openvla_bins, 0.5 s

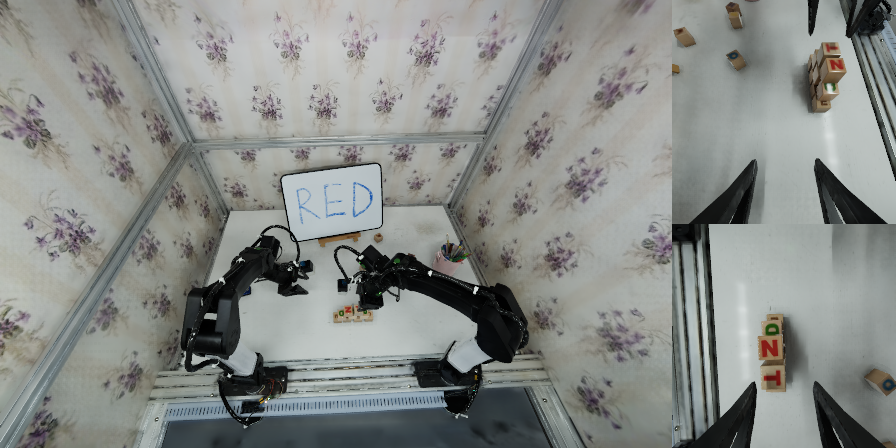R 78 255 822, -40 61 69, -2 -75 66, 52. L -107 214 865, 70 45 55, 4 75 -67, 52. Camera 910, 0 -66 -76

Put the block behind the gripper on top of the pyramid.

161 104 152 125 142 135 145 128 128 128 128 128 128 143
